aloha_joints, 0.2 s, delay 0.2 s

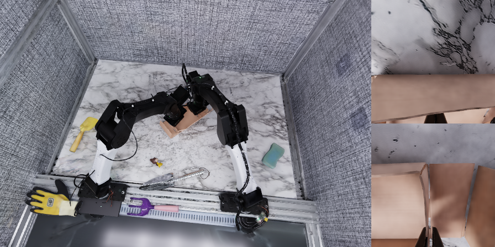R joints 28 143 125 -72 -1 -14, 424 -76 27, 0 1 -100, 66 -75 -1, 6. L joints -37 127 92 -40 1 -89, 379 15 15, 21 -17 -96, 76 -59 27, 0. Camera -106 -50 915, 46 3 -89, 9 -100 2
[-0.640, 2.211, 1.606, -0.699, 0.025, -1.558, 0.00, 0.482, 2.490, 2.181, -1.258, -0.010, -0.247, 0.06]

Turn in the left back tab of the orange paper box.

[-0.642, 2.251, 1.592, -0.736, 0.021, -1.564, 0.00, 0.469, 2.264, 1.795, -0.931, -0.056, -0.256, 0.04]
